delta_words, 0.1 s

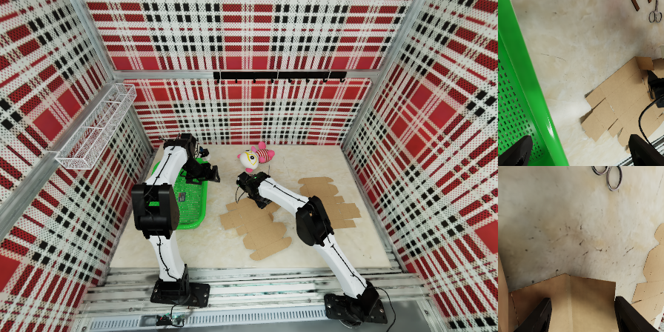R 123 824 522, 46 80 38, 75 -58 31, 54. L -159 704 528, 39 91 12, 92 -38 -14, 86. Camera 855, 1 75 66, 100 -2 0

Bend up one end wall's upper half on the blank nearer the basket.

R right 5 up 17 near 1 tipnear 3 tipleft 9 open 17 L open 1
